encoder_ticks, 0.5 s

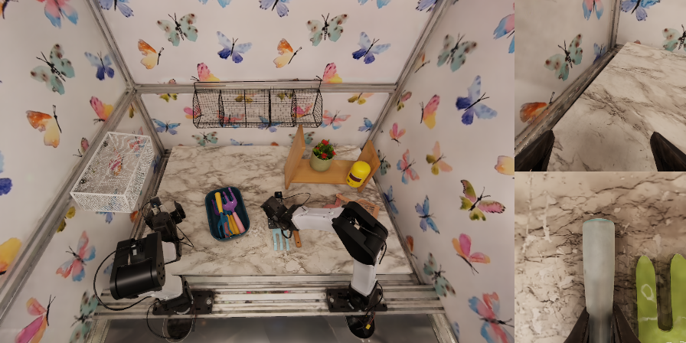R joints 47 110 61 -20 21 39, 312 -50 18, 48 2 -88, 6 -100 1, 20. L joints 16 85 11 56 -10 -5, 325 425 101, 85 43 -30, 45 -89 2, 93. Camera -110 51 902, 62 -1 -79, -1 -100 0
2587,3296,2747,1822,2284,2489,20,2228,3020,2178,2690,1929,1988,93

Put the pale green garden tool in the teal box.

2594,3201,2929,1546,2284,2492,0,2228,3020,2178,2690,1929,1988,93
